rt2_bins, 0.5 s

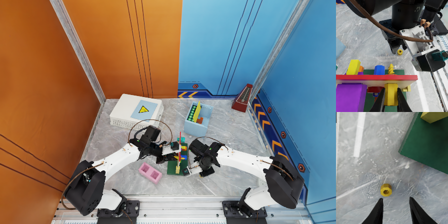R 170 -109 58, 4 8 -100, 93 35 6, 41. L 204 30 144, -5 -81 -59, -100 7 0, 18. Camera -127 61 900, 64 0 -77, 0 -100 0

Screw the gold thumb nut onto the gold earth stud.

0 128 128 128 127 127 128 142 128 128 128 128 128 128 255
